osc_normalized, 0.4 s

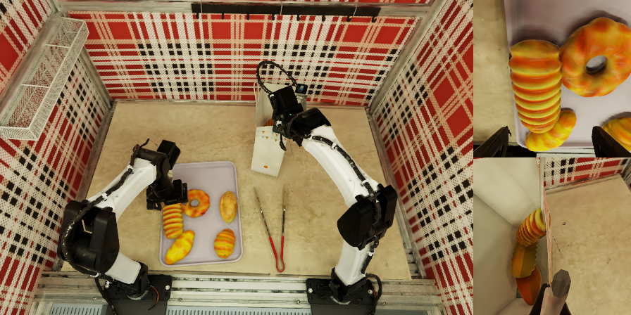R 451 -156 261, 67 -19 -72, -28 -96 0, 2. L 236 220 97, -8 -9 -99, 20 -98 7, 77. Camera -125 15 970, 53 0 -85, 2 -100 1

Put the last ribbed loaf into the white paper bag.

[0.000, 0.000, 0.000, 0.000, 0.000, 0.000, 1.00, -0.001, -0.002, 0.005, 0.004, -0.004, 0.001, -0.66]
